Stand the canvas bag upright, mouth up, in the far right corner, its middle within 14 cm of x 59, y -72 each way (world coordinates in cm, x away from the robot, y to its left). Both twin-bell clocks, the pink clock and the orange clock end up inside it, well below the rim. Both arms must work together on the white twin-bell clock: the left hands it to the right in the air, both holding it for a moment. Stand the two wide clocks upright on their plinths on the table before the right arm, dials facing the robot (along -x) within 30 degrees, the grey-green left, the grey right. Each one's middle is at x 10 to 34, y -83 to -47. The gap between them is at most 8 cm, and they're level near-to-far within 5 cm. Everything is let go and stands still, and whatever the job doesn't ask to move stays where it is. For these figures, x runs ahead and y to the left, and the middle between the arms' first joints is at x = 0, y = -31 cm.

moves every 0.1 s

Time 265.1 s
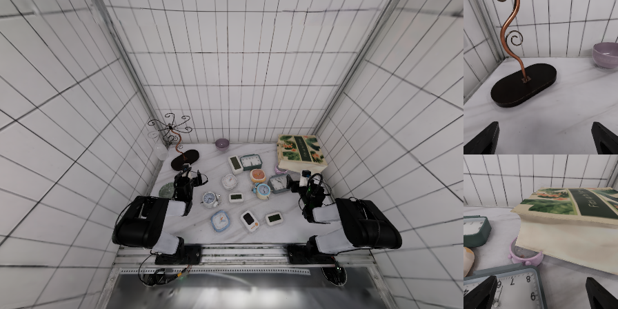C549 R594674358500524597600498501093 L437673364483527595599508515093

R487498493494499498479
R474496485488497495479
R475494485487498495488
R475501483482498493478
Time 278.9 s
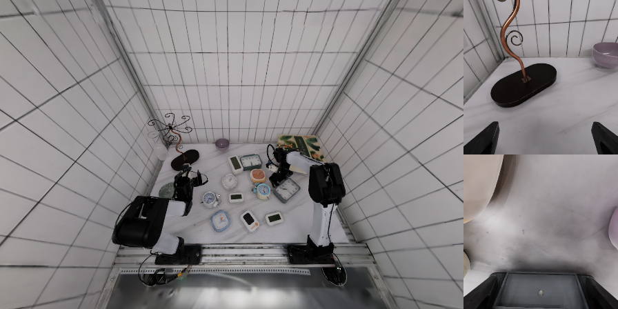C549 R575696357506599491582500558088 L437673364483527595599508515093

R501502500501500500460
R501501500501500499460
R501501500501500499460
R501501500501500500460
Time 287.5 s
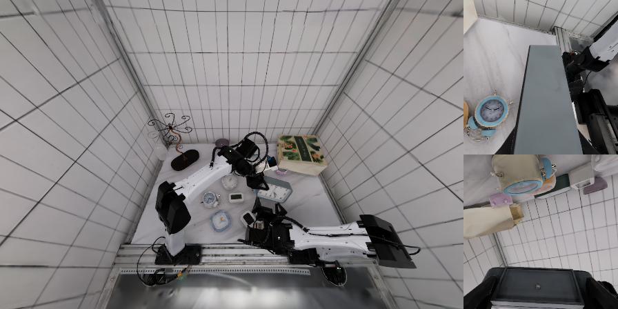C549 R541657315509525596405474516093 L539640321573563474495466406042

R499492470
R502488466 L502499503
R510474480502502502500 L520499510507499497490
R517461494502503502500 L536500517510498495490
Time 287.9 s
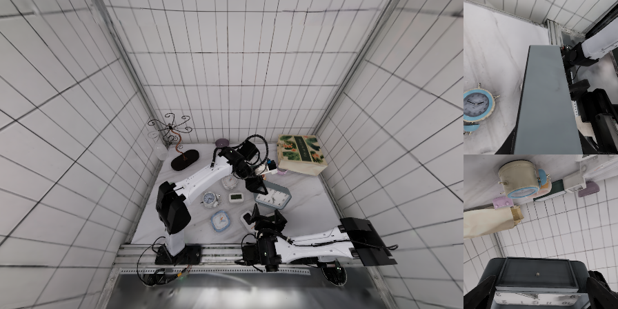C549 R539655306509528596405473517094 L538640317570563467495459409042

R521451505502503502500 L550502522512497493490
R514455506505500500500 L544504524512497494490
R508447509508497500500 L547514526514496495490
R501439513511496504500 L551527528514495497490
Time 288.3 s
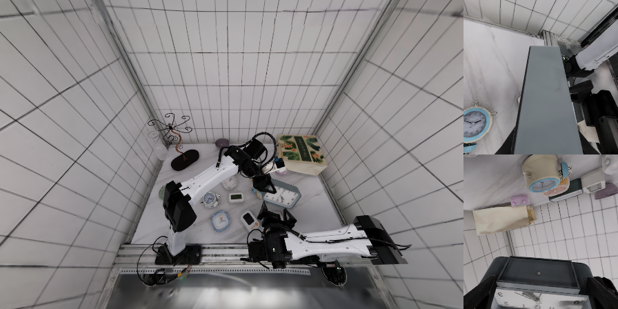C549 R547650306518537591406478527094 L547636316574559466491460409042

R500428515513495506500 L559535529516494497490
R493431515517493507500 L551539528515494499490
R508447513511498502500 L543533518510495498490
R522471513503503493500 L537502517510495491490
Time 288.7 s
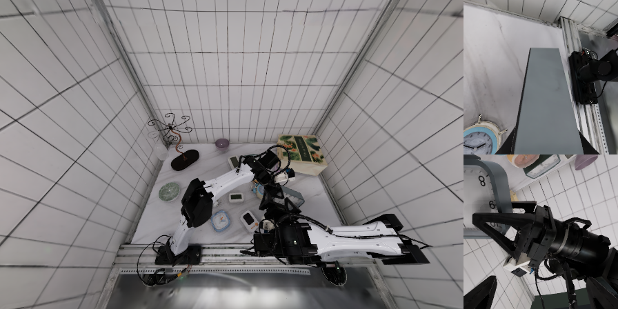C549 R544629309507525597410460517094 L560656319568568472495467406041

R525471514499505495500 L542484520512495484490
R521479509498504497500 L536480518510497485490
R522480509497504498500 L539486514509498485490
R523482511496505499500 L542488513509498485490
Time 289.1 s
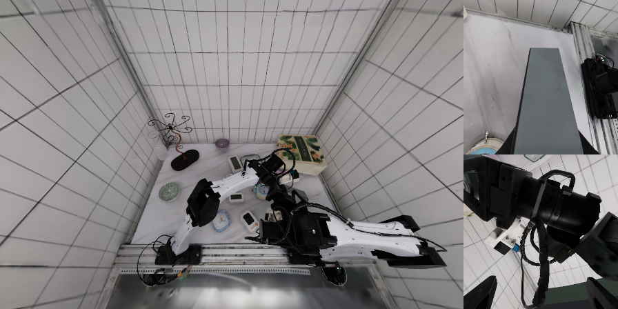C549 R550618313511523597412457521094 L568662322571567480498473404041

R526477515496506502500 L548488514510497483490
R519484510496504502500 L540480514509497484490
R517486510497504504500 L541480514509497482490
R514487512496505505500 L543479516510497481490
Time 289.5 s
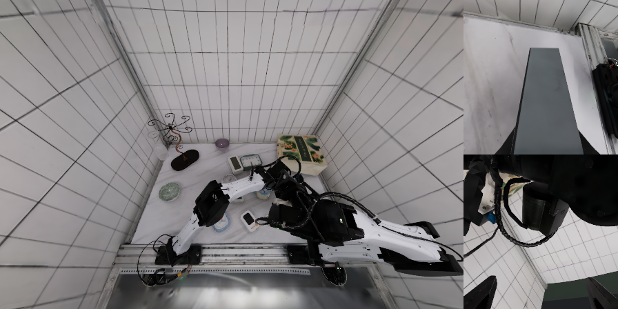C549 R558608317517522596416452526094 L577669323574566484499477403041

R518483516497507509500 L549482518511497479490
R519481516497507512500 L551488516510497479490
R516485515497506514500 L551491515509497478490
R512488515497504514500 L550489515509496477490
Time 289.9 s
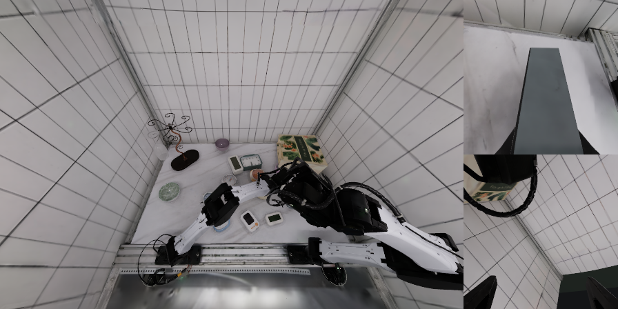C549 R567599322527521594426442534094 L588679324579560488499482402041

R509490516498504515500 L548487516509496476490
R508490516499504516500 L543494516508496478490
R505491515500503516500 L535498514507497482490
R506491517502504518500 L524502512505497486490
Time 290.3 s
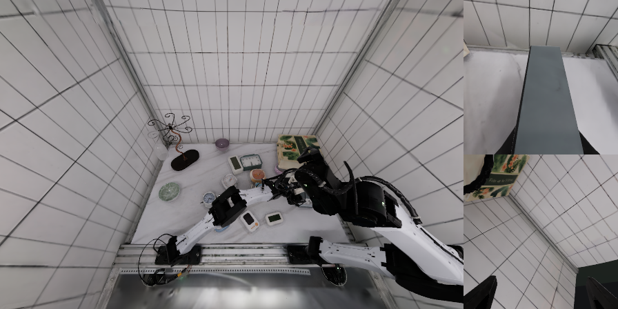C549 R574592326534521592438432539094 L599682326588548494499489401041

R508490519504505520500 L514506509502497491490
R510489521507506521500 L507511507501498494490
R509487522509506522500 L504516506500498496490
R507489523511506522500 L502515506
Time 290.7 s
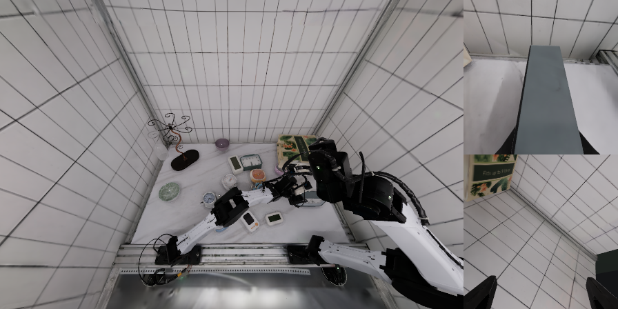C549 R582587331544519588455420540094 L602684327591542495499492400041

R507488523512506523500 L500513505
R505490524514506522500 L498513504
R505491525516506522500 L498512503
R505493525518506522500 L498512503
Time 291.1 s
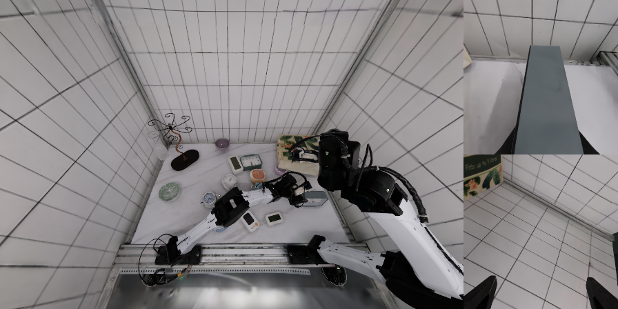C549 R588583335552516584470411535094 L603684327591541496499492400041

R506496525519507521500 L497512503
R505500526519507520500 L497512503
R505502527520508518500 L497511503
R507503526521509517500 L497511502
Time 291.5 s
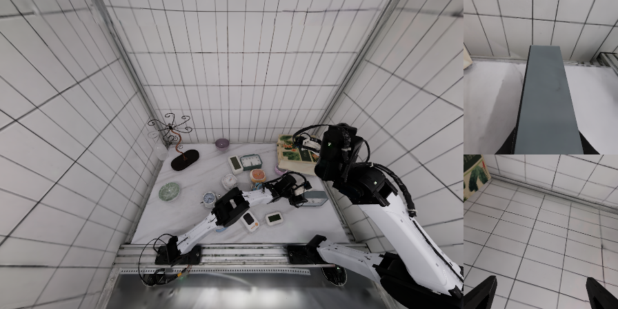C549 R594580340563510577489403521094 L603684327592540496499492400041

R509503525523510517500 L497511502
R510508523524510516500 L497511501
R510513522524510514500 L497511501
R505512518520506511500 L497511500
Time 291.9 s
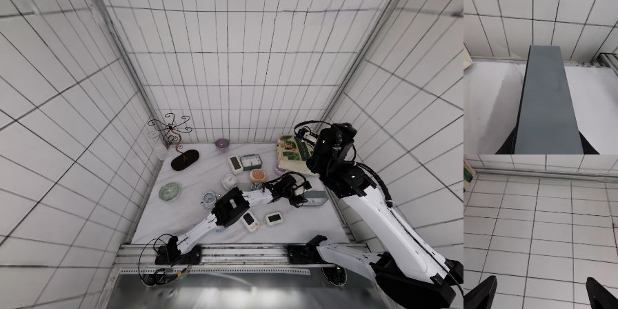C549 R598582344572504569499400506094 L603684327592540496499492400041

R503511516518503509500 L497511499
R501510513516501508500 L497511499499500503490
R502512512513501507500 L497511499499500503490
R501512512511499505500 L497511499499500503490
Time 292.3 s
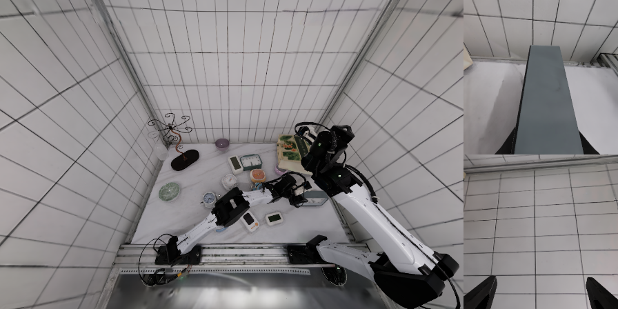C549 R600586346578499563505400493094 L603684327592539496499492400041

R500512512510499504500 L497511499499500503490
R499514513508498503500 L497510499499500503490
R499513513508498503500 L497510499499500503490
R499512513507498503500 L497511499499500503490
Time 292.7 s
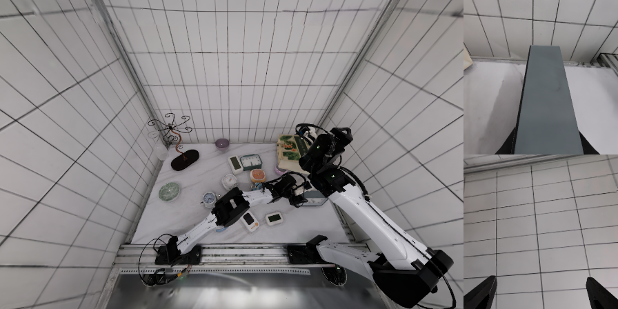C549 R601588346580498560507401487094 L603684327592539496499492400041

R498511512506497502500 L497511499499500503490
R497509512504496501500 L497510499499500503490
R496508511503495501500 L497510498499501503490
R496507511503495501500 L497510498499500503490
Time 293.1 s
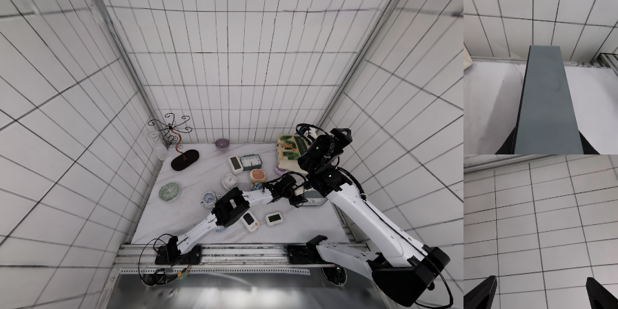C549 R602589346582497558508402484094 L603684327592539496499492400041

R496508511502494500500 L497511499499500503490
R496508511502494500500 L497511499499500503490
R496507510501494500500 L497511499499500503490
R495503509501495500500 L497511499499500503490
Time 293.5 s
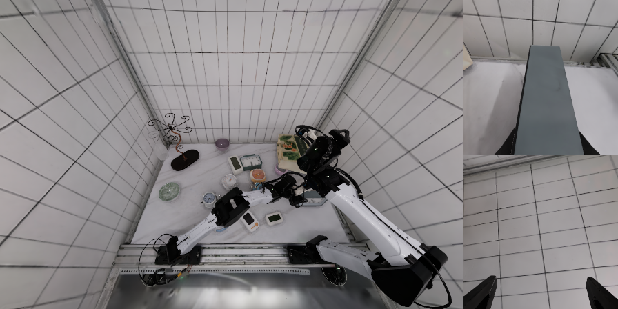C549 R602591347581497558508402483094 L603684327592539496499492400041

R496501506502496500500 L497511499499500503490
R497501504501497501500 L497510499499500503490
R499501502 L497510499499500503490
L497511499499500503490
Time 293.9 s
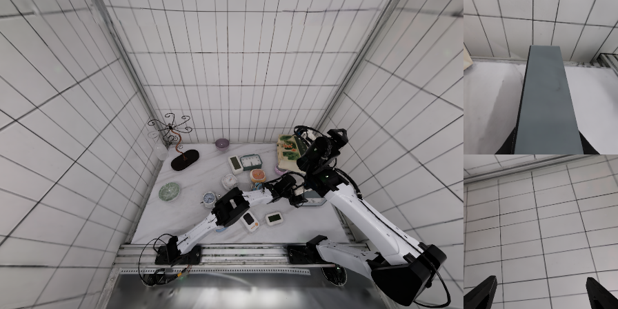C549 R601591349579496562509402482094 L603684327592539496499492400041

L497510499499500503490
R501498498 L497511499499500503490
R501497498 L497511499499500503490
R501497498 L497510499499500503490
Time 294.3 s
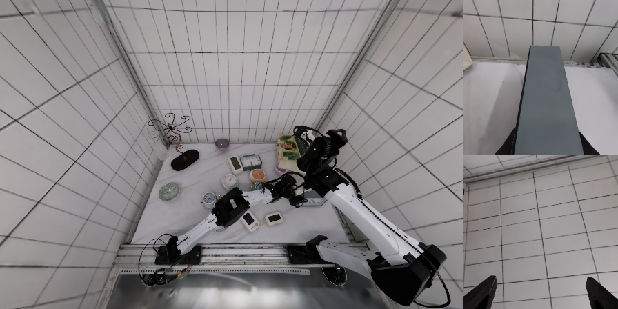C549 R601592349578497562509402484094 L603684327592539496499492400041

R501496498 L497510499499500503490
R501496498 L497510499499500503490
R501497498 L497510499499500503490
R501498499 L497511499499500503490
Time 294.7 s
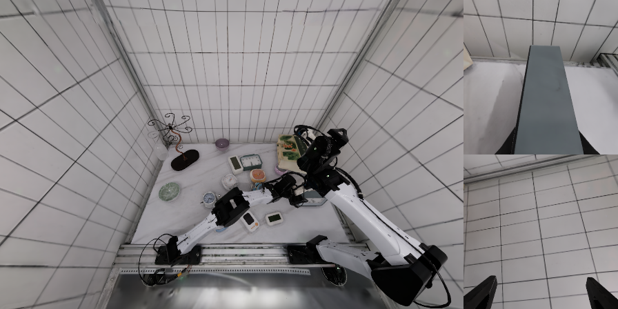C549 R601591349578497562509402483094 L603684327592539496499492400041

L497511499499500503490
L497510499499500503490
R494499513497501499484 L497510499499500503531
R488498526494501497484 L497510499499500503531
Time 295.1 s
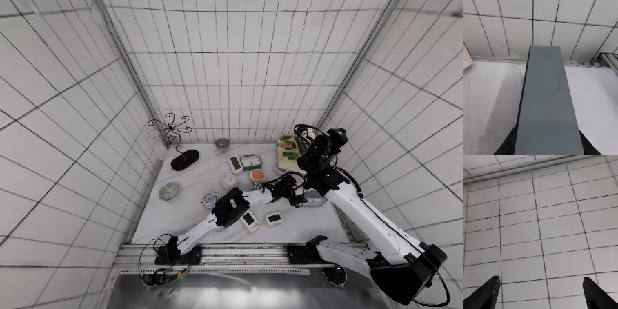C549 R600590351578497562509402483083 L603687327591541496500491400056

R482500538491502496491 L497510499499500503528
R485506531491501496500 L502491500
R486513529491502496484 L497459504504501492500
R486518527492502497484 L488445506505501490500
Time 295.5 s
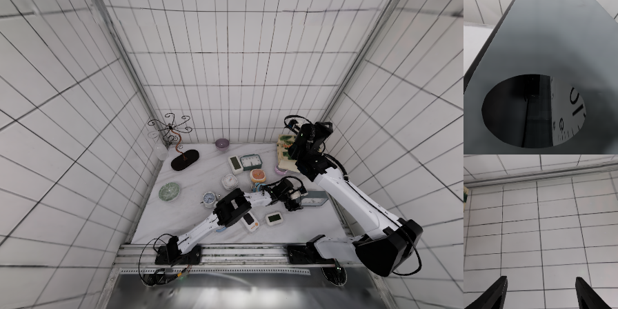C549 R596590361579499562506401490071 L599698326587549495502487401071

R483520533493502497492 L478439505504501491500
R486520526494501497500 L485438508505501490500
R487524524494501497486 L484436511506501489500
R487525523495501498486 L480438508507501490500
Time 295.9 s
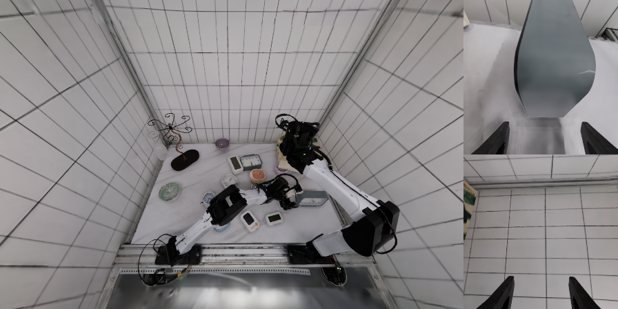C549 R592596370580501561503400497057 L591694327586551496503487401071

R484529527496501498492 L472442505507501493500
R487525522497501499500 L481443506507501492500
R488528520498501499492 L479446507508500495508
R488527519499502500492 L472454506509499499508
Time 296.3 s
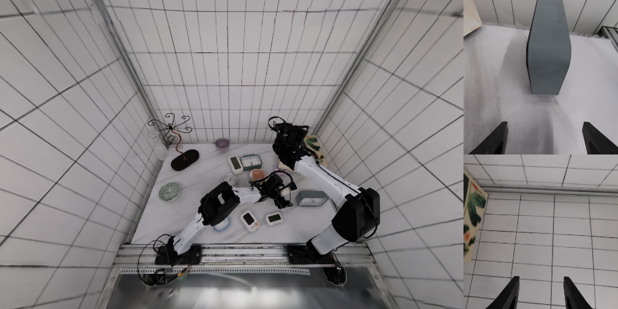C549 R588606378580503560501400503044 L581688327585553498504489401076

R486531522500502500495 L461463504509497504500
R488527518 L470465507509497502500
R488531517499501499500 L469466509509496503514
R488532515 L466470509510496505514
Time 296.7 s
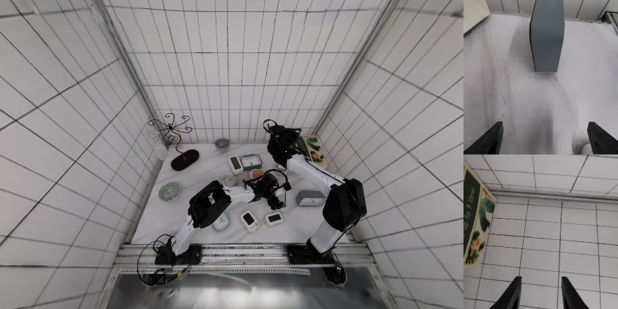C549 R586614384580503559500400506041 L571685326580560502507493400084

R487538517500501499500 L458474507509496508508
R488534514 L468472508508497506500
R488538512498501499500 L467471509508497506500
R488541510498501499500 L463474508508498507500
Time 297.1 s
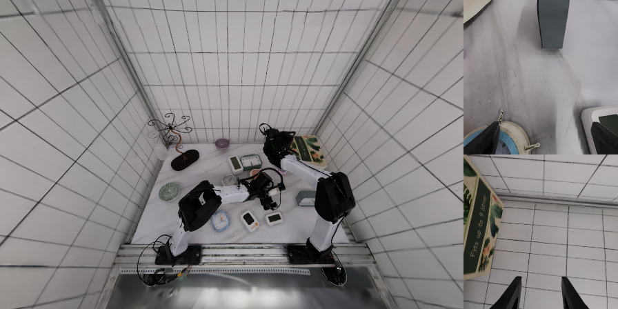C549 R584624389581503559500400506041 L558684327572569508511500401091

R487547511497501498500 L455478505508498510500
R488541509498501498500 L465477506507498507500
R489543507497501498500 L465477506507499508500
R490544506 L463479505506499509500
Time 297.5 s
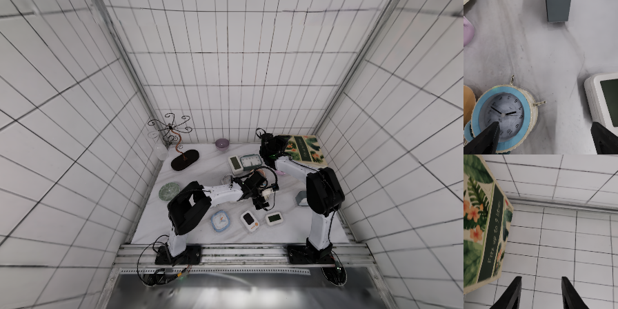C549 R581635393581504558499400508041 L546683327562578511512505401092

R489550507498501498500 L454481504505499511500
R490544505497500498500 L463480504505499508500
R491547503497500498500 L462481504504500509500
R492546501 L461483503504501510500
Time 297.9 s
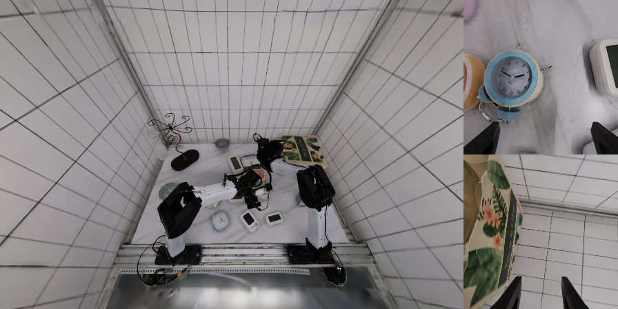C549 R580646396581504558498401510041 L534683328552585513512508401092

R491551502498501499500 L454484502503501512500
R492546500497501498500 L462483502503501509500
R492548498497501498500 L461483501502501509500
R493546497 L459485500502502510500
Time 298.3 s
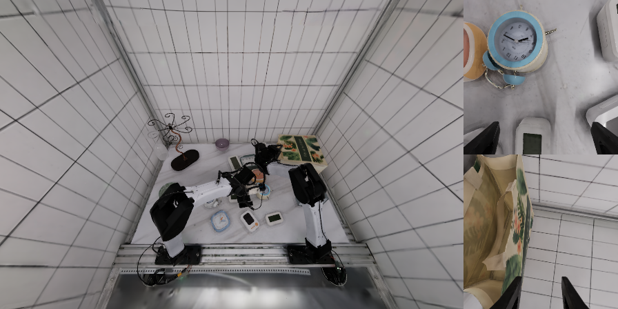C549 R579658398582505558497401513041 L522682328540591513510510401092

R493552497 L452486500501503512500
R495546496498500498500 L462485500501502509500
R496533494 L461485500501503510500
R496517493 L459486498500504510500
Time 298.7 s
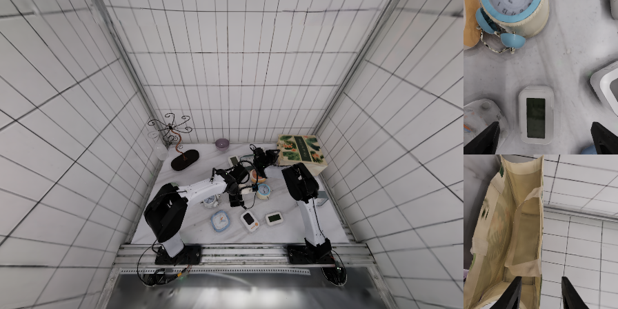C549 R578668398582505558497401513041 L509682329528595510507509401092

R496509495 L453485499499504512500
R496509494 L462484500500503509500
R496510494498500498500 L462484499499504509500
R496511494497500498500 L460484499499505509500
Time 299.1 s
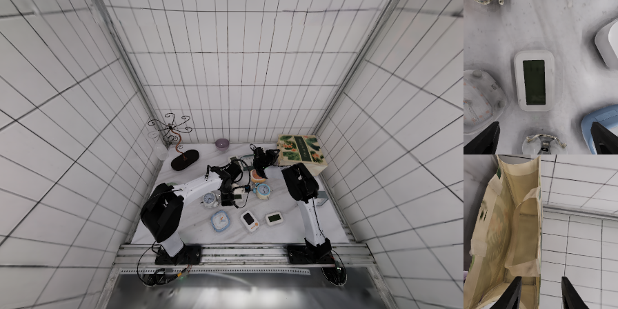C549 R578668398581504558498401511041 L497683328516599506503505400092

R497510495497501498500 L455483500498505510500
R498509496497501498500 L464481501500505508500
R501508497497501498500 L468483499499505507500
R502506498 L474484500499505506500
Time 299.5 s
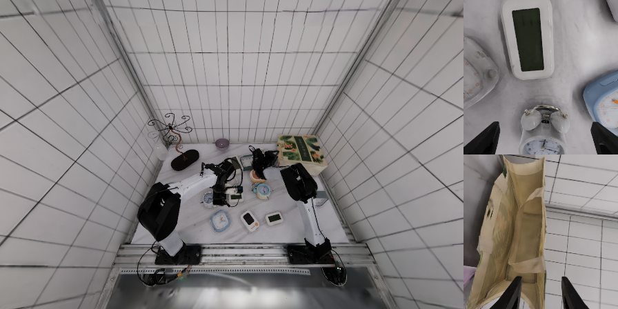C549 R577670397582504557496401513041 L485683328505600501499501400092

R501503499 L475485502500504505500
L478485502500504504500
L482486502500504503500
L485487502501503502500
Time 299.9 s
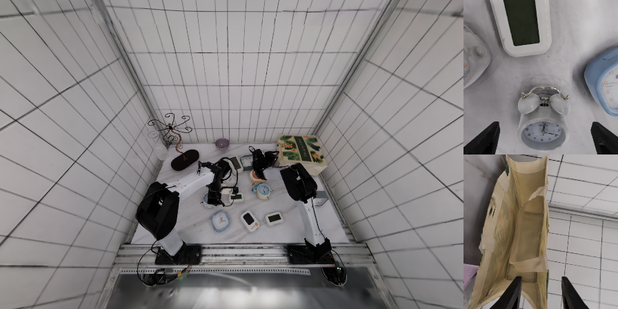C549 R577671397582504557496401514041 L478683328499600498496498400092

L491490502
L495493502
L498496501
L498499501
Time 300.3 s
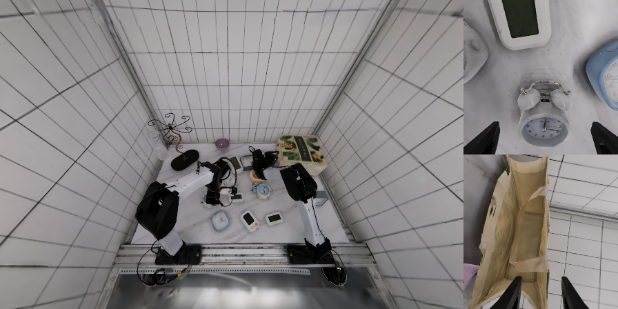C549 R577671397582504557495401514041 L477684328498600498494498400092

L499500501
L499497502
L500495502
L499494502
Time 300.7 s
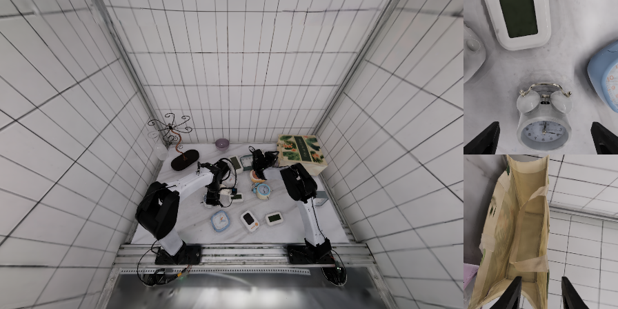C549 R577671397582504557495401514041 L477685328498600498494498400092

L499494501
L499494501
L499494501
L499494501
L499494501
L500495500
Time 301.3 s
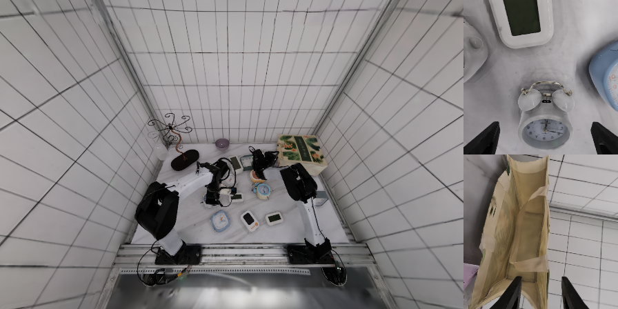C549 R577671397582504557495401514041 L477684329498600499495499400092

L501496500
L501498499
hold
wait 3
R512501509
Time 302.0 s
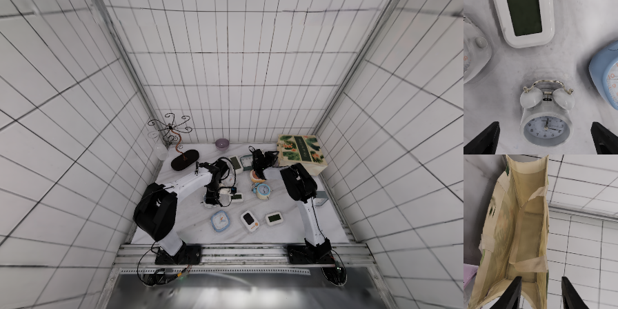C549 R577671397582504557495401514041 L477683329499600500495500400092

R524502518
R521502517
R528501521
R527499523502498501500
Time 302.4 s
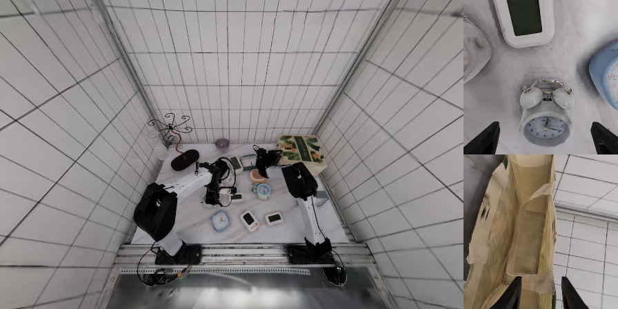C549 R585672401583505555495401516041 L477683329499600500495500400092

R523498524503496502500
R523499522503496502500
R514499515502496501500
R505498510502497501500
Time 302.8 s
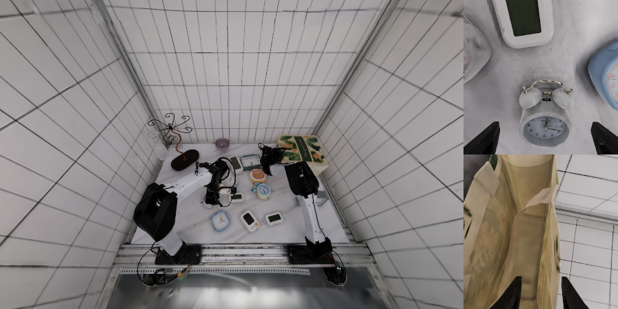C549 R591673406583505556496401515041 L477683329499600500495500400092

R499497506502497501460
R498497505502497501460
R498499504501497501481
R499507500496497499495
